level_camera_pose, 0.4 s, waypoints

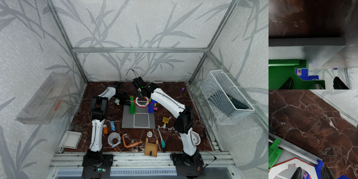R 67 686 546, 2 78 63, 85 -35 40, 32. L -46 847 558, 69 73 -2, 4 -1 100, 56. Camera 894, 0 77 64, 100 0 0
R517671387502578563585465540032 L488712389569573498504499600056

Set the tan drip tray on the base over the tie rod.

R521671377497585552589478541031 L482697388567574499509493599056
